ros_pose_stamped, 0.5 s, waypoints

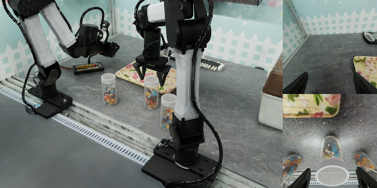R 192 -58 122, -1 -2 -100, -1 -100 2, 79. L 354 277 122, 95 14 -27, 11 -99 -11, 81. Camera -550 -517 629, 69 47 -55, 56 -83 0
right_pose: {position: {x: 0.1919, y: -0.0582, z: 0.1216}, orientation: {x: 1.000, y: -0.004, z: -0.007, w: 0.008}}
right_gripper: {position: 0.0790}
left_pose: {position: {x: 0.3537, y: 0.2769, z: 0.1224}, orientation: {x: -0.796, y: -0.011, z: -0.601, w: 0.077}}
left_gripper: {position: 0.0807}

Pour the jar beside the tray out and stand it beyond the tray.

right_pose: {position: {x: 0.1927, y: -0.0598, z: 0.1225}, orientation: {x: 1.000, y: 0.000, z: -0.002, w: 0.003}}
right_gripper: {position: 0.0397}
left_pose: {position: {x: 0.3285, y: 0.2277, z: 0.1330}, orientation: {x: -0.783, y: 0.098, z: -0.611, w: 0.066}}
left_gripper: {position: 0.0803}
